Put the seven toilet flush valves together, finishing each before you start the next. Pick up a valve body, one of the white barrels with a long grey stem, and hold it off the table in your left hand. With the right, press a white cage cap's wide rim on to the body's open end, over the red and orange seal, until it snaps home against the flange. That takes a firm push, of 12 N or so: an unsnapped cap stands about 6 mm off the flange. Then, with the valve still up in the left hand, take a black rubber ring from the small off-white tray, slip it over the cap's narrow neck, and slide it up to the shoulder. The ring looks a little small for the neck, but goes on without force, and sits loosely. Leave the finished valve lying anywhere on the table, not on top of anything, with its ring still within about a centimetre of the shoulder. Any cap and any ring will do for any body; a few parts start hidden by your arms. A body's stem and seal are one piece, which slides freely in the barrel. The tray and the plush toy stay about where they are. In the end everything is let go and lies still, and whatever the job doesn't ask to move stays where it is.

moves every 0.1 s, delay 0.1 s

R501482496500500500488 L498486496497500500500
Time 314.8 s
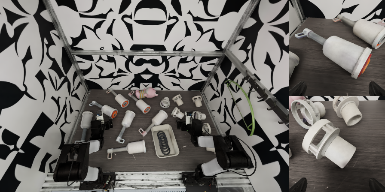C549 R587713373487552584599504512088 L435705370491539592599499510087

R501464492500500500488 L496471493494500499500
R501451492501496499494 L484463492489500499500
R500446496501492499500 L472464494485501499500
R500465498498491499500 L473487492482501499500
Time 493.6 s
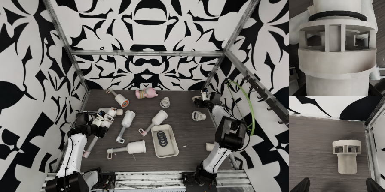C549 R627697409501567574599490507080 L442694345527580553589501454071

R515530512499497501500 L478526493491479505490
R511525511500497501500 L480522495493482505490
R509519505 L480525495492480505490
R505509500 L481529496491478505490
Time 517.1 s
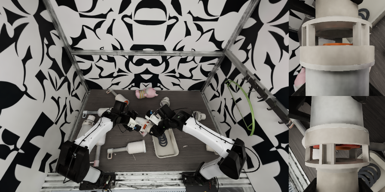C549 R522683335453588511558521579052 L502686350574565519461565435072

R462466533517499518490 L529490461491517489490
R462466533517499518490 L529490461491517489490
R462466533517499518490 L529490461491517489490
R462466533517499518490 L529490462491517489490
R470473527514499515490 L522493470493513491490
R475478522511499512490 L517495477494510493490
R479483518509499510490 L514497482495508495490
R481484517509499509490 L513497484495508495490
R484487514507499507490 L510498487496506496490
R487489512506500506490 L508499490497505497490
R489491510505500505490 L506500492497504498490
R491493508504500504490 L504500494498503498490
R493494507503500503490 L502501496498502499490
R495496505503500502490 L501501498499501499490
R497497503502500501490 L499502500499500500490
R498498502 L498502501
R498498503 L498502501
R498498503 L499502501
R498498503 L499502501
R498498503 L499502501
R498498503 L499502501
R498498503 L499502501
R498498502
R499498502
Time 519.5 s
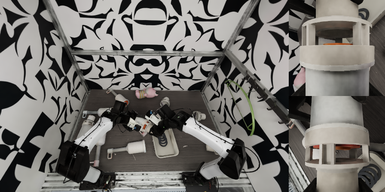C549 R521683335452587511557521579052 L502686350574565520461565434072

R499498502
R499498502
R499498502
R499498502
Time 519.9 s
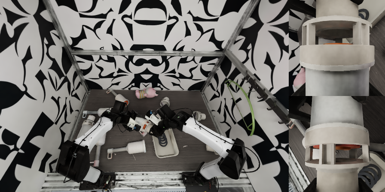C549 R521683335452587511557521579052 L502686350574564519461564434072

R499498502
R499498502
R499498502
R499498501500500500529
R499497501500500500529
R501499500499500499520 L499501501
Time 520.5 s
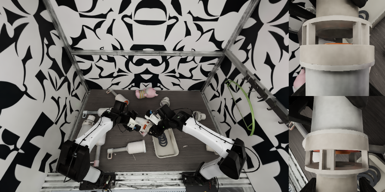C549 R520682336450586514557520580069 L503686349576563517461565435072

R509505493496500496500 L492503507501496504490
R509506493495500495500 L492504507501495504490
R509506493495500495500 L493503506501496504490
R520498487496500496500 L493503506501496504490
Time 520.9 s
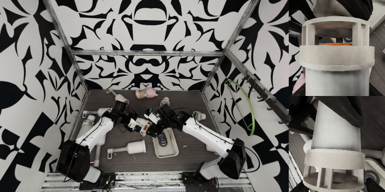C549 R519680337448584515556520580079 L504685348577562515460565435072

R531492481495500495500 L494503506501496503490
R532491479496500496500 L495501505501497502490
R540494479495505493500 L484500512500497499490
R544501478493509490500 L473498518498497496490
